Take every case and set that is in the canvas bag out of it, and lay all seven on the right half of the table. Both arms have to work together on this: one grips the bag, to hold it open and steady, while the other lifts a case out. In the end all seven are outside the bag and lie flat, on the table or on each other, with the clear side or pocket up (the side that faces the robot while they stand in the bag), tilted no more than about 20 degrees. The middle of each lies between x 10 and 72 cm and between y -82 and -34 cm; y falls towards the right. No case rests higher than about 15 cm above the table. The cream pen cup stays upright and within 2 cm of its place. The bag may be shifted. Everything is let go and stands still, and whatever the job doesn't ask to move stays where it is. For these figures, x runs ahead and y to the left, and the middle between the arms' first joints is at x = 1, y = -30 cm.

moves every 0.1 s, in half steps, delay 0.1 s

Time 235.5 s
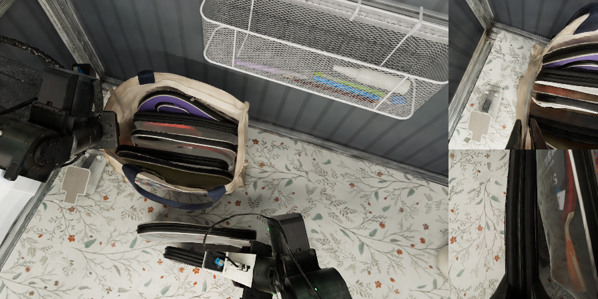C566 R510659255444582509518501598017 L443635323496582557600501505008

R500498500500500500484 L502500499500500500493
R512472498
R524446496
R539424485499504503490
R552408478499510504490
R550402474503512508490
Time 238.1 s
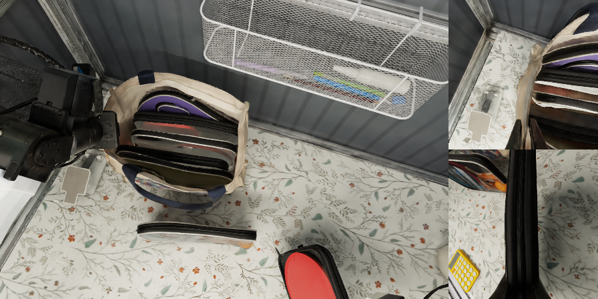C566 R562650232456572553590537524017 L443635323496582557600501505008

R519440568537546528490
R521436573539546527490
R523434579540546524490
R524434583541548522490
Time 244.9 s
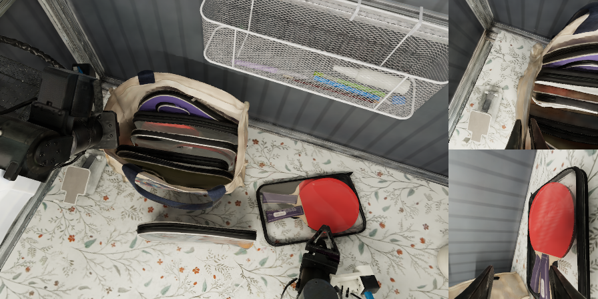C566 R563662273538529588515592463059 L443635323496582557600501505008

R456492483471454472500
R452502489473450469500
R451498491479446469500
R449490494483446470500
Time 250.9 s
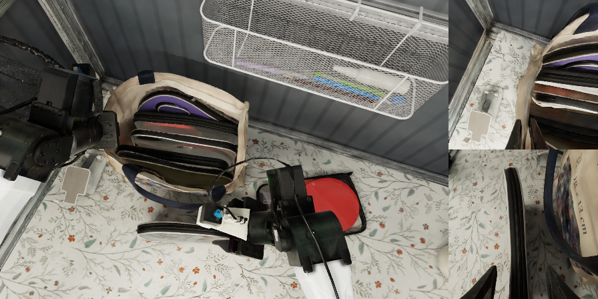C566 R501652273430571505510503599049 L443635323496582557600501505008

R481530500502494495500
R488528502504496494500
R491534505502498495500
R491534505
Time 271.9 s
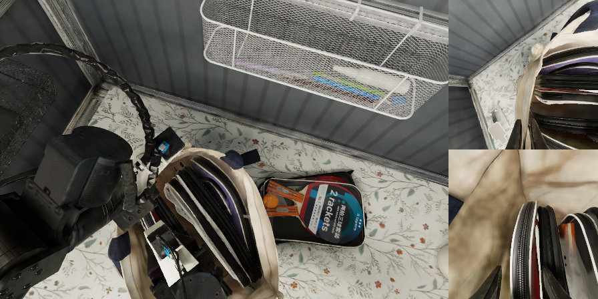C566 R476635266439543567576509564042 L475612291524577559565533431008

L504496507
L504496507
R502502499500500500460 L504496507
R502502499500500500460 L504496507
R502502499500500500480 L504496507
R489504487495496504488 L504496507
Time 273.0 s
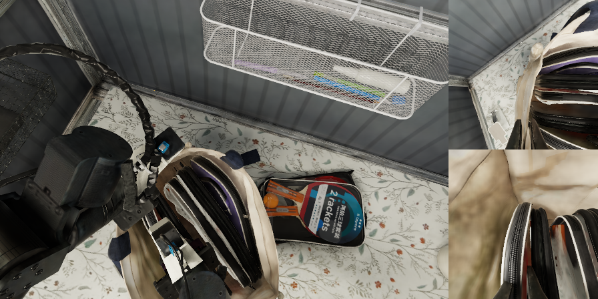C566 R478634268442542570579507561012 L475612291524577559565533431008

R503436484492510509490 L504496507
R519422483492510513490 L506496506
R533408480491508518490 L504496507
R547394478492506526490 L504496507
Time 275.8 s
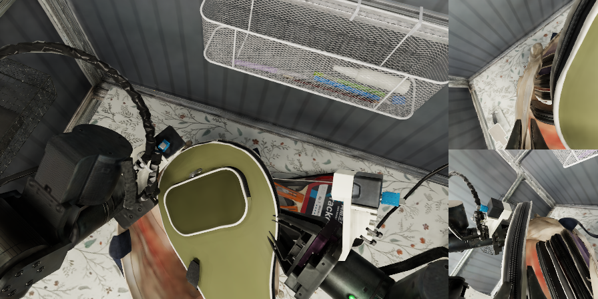C566 R517591271425517564554573543012 L475612292524577559564533431008

R550460517512512498490 L503496501
R546460516514514497490 L501496502
R541460516513514495490 L501496502
R537462515515514495490 L503496501
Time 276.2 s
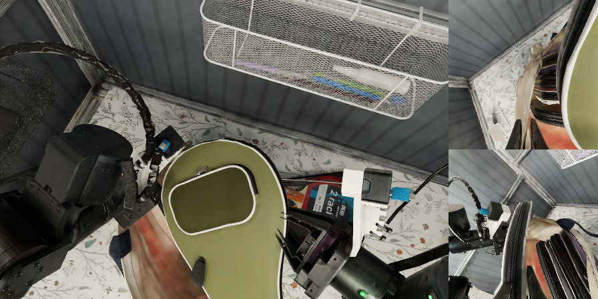C566 R519591271425517564552574542012 L475612292524577559564533431008

R536462513515514495490 L503496501
R536464513515514493490 L501496502
R536464513515514493490 L501496504
R532468512515512493490 L501496504
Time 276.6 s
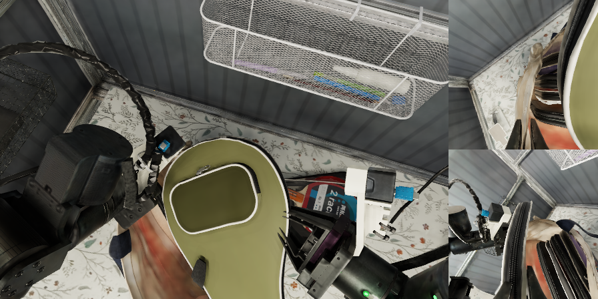C566 R521588271425516565553574543012 L475612292524577559564533431008

R522482509511510494490 L501496502
R511496507505506496490 L503496501
R506498504 L503496501
L503496503
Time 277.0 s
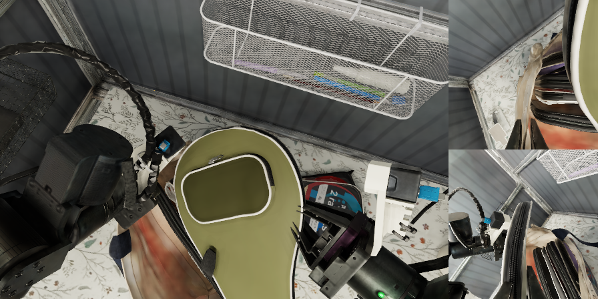C566 R524586273428515568556571543012 L475612292524577559564533431008

L501496504
L501496504
L501496504
L503496501
R528496503499506504490 L503496501
R559494507497512510490 L503496501
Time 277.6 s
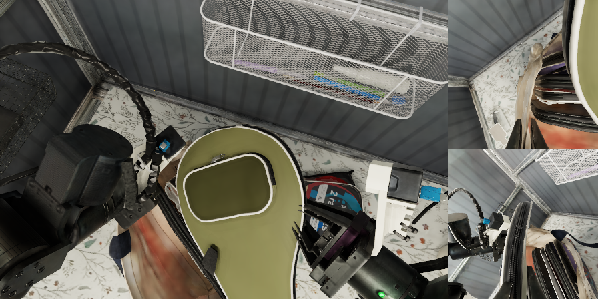C566 R524586273429515569557570543012 L475612292524577560564533431008

R584494510494516515490 L501496504
R565496505494512513490 L501496504
R556506498493512515490 L503496503
R556514496493514515490 L503496501
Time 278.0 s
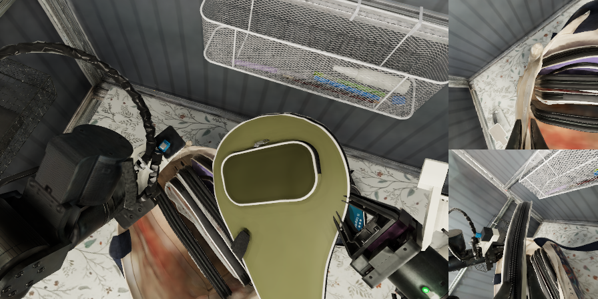C566 R539586276437513577558574535012 L475612292524577560564533431008

R566518495493518517490 L503496501
R556504491496516514490 L503496503
R557496487500520513490 L503496501
R557496487503522514490 L503496501
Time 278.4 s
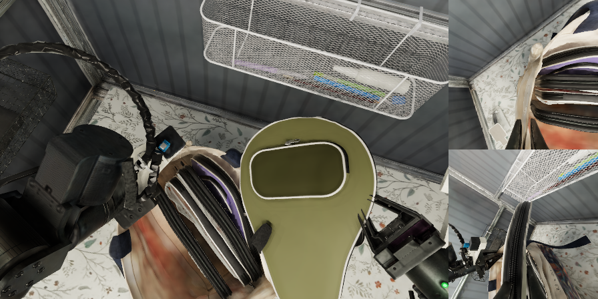C566 R550591278445514582556579524012 L475612292524577560564533431008

R566506488503528514490 L503496503
R578516493503534514490 L503496503
R579522496501536515490 L503496501
R568518496503534514490 L501496504
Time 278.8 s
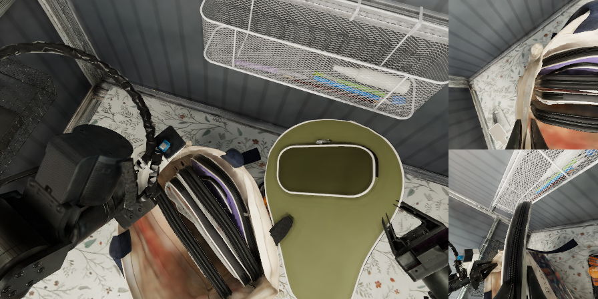C566 R562597277457513589554583514012 L475612292524577560564533431008

R564520495505536513490 L501496504
R563524493505540513490 L501496504
R552516493506534511490 L504496501
R552522493506540513490 L503496501
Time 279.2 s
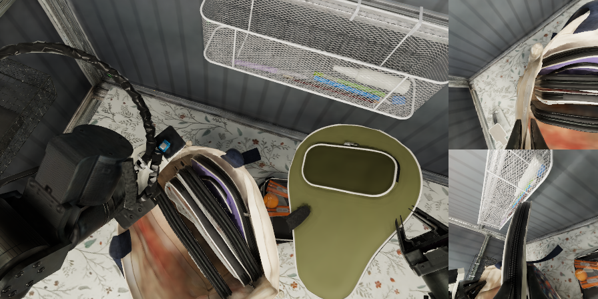C566 R571606278473514595550586501012 L475612292524577560564533431008

R552530493509544514490 L503496501
R537520492508536512490 L501496504
R532524493508538512490 L503496501
R528526495511542513490 L503496501
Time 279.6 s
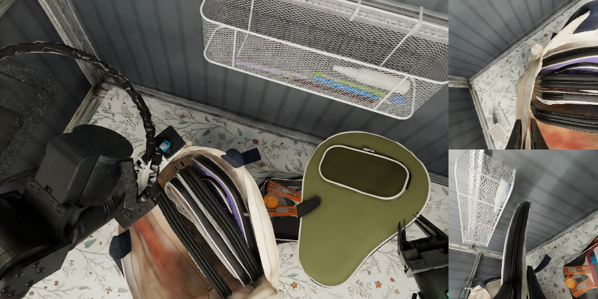C566 R579614278491515598545589491012 L475612292524577560564533431008

R519546494510548518490 L503496501
R513558494509552520490 L501496504
R511554496513556521490 L501496504
R514556497513558521490 L503496501
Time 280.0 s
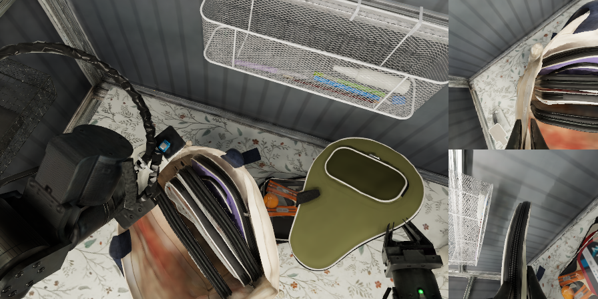C566 R579625277512515598536592482012 L475612292524577560564533431008

R516570499513560521490 L503496501
R516584497512562521490 L503496501
R514588491512560521490 L503496501
R511586488513558521490 L503496501
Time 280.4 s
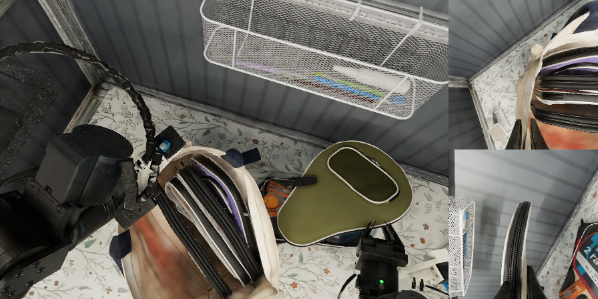C566 R579638279535515592523594476012 L475612292524577560564533431008

R514560485514548516490 L503496501
R511560483513542514490 L501496504
R509566482513540514490 L501496504
R503582484513538514490 L501496504
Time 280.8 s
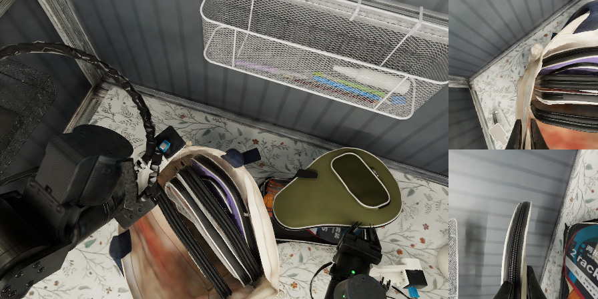C566 R580648279553514584512597477012 L475612292524577560564533431008

R499570484508528510490 L503496501
R501560483507520508490 L503496501
R505544484508514506490 L503496501
R502550487508512504490 L501496502
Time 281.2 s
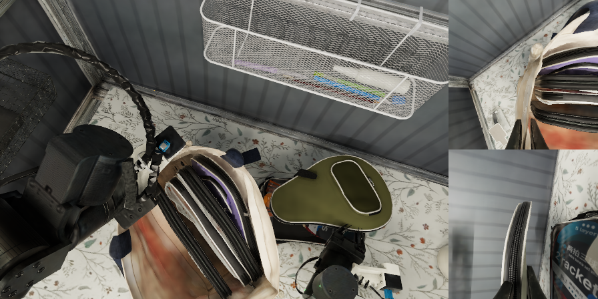C566 R580658279561514578506597478012 L475612292524577560564533431008

R497558486503508503490 L501498502
R495550485 L503498501
R493538485 L503498501
R494530487 L503498501
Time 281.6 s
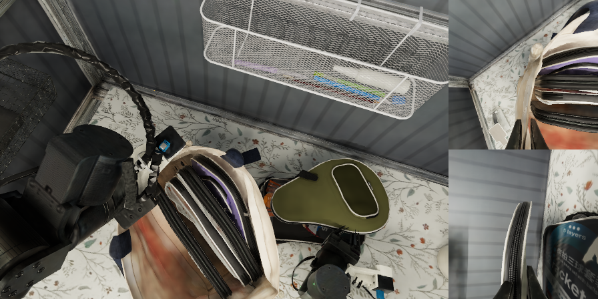C566 R580664279563513576505598479012 L475612292524577560564533431008

R492534488 L501498504
R491540486 L501498504
R491540486 L503496501
R491538486 L503496501
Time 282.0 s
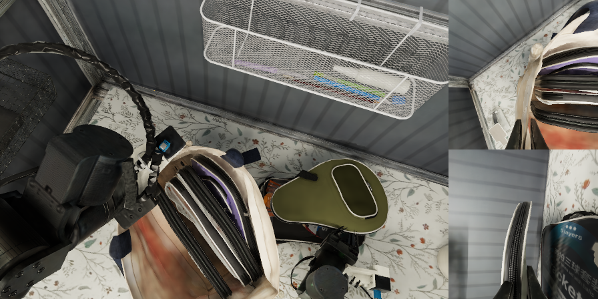C566 R580666279563512576505598481012 L475612292524577560564533431008

R491536486 L503496501
R491530486 L501496504
R491526486 L503498501
R491522486 L503498501
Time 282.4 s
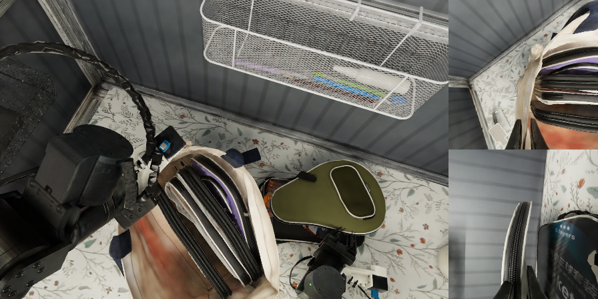C566 R580668279563512576504598481012 L475612292524577560564533431008

R491522486 L503498501
R491524486 L501498504
R494522487 L501498504
R497514492 L501498502
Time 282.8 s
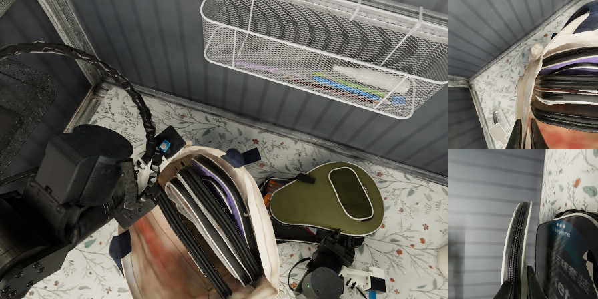C566 R579670278563513576504598480012 L475612292524577560564533431008

R501504496 L503498501
L503498501
L503498501
L501498504
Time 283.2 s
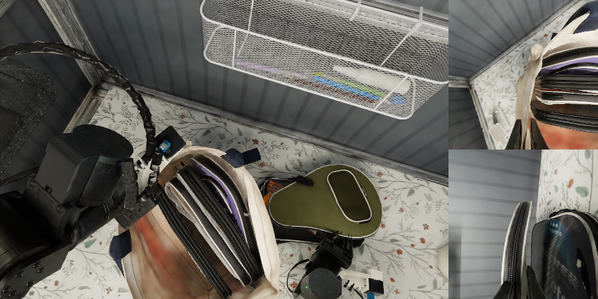C566 R579671277564513576504598480012 L475612292524577560564533431008

L501498504
L501498504
L503498501
R500498500500500500525 L503498501
R500498500500500500525 L503498501
R500500500500500500519 L501498504
L501498504
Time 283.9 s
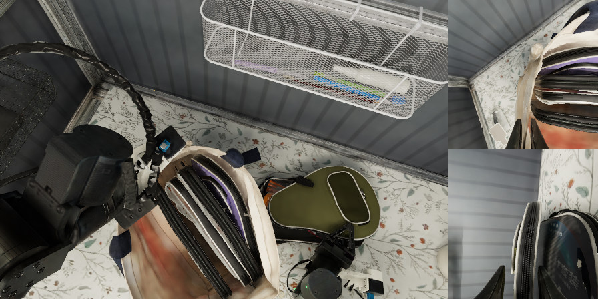C566 R579671277564513576504598480035 L475612292524577560564533431008

L503498503
L503498501
R482500477482500498500 L503496503
R461498454469500496500 L501498504
R449480437460500495500 L503498503
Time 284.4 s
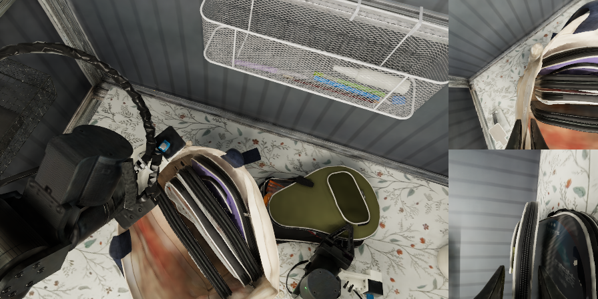C566 R577673274563518575504596474035 L475612292524577560564533431008

R450454435462502494500 L503498503
R464420445469498489506 L503496503
R475404451470494487506 L503498503
R476408460469484477500 L503496501
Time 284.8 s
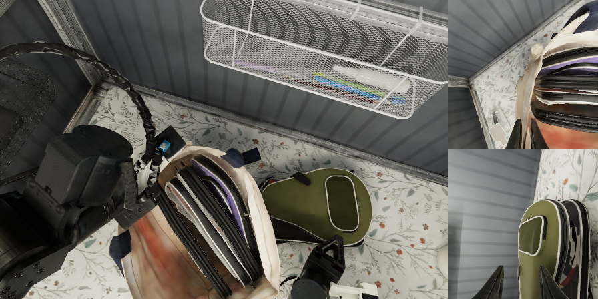C566 R568658267561523576508593465041 L475612292524577560564533431008

R468414469466474469500 L503498501
R459428478464466464500 L501498504
R453434486466460461500 L501496504
R449434492467456460500 L503498501
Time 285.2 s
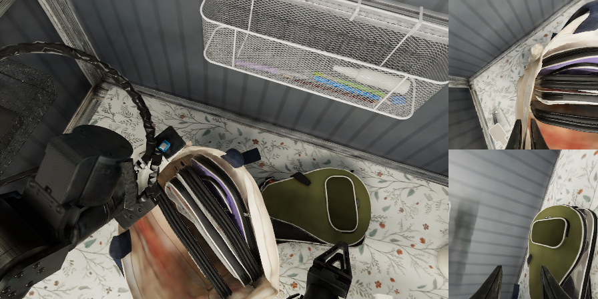C566 R563646263556524579522588458041 L475612292524577560564533431008

R446432495472454461500 L503498501
R442432497474454460500 L503496503
R437434496476454460500 L501498504
R435438495478454459500 L503498501
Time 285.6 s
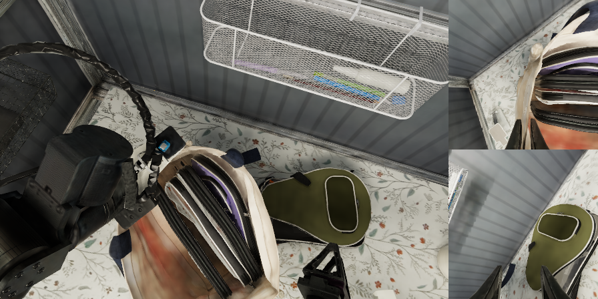C566 R555636262542525587548575455041 L475612292524577560564533431008

R434442493479454458500 L503498501
R434444491479454458500 L503498501
R432444492481454458500 L501498504
R432444492482454460500 L501498504
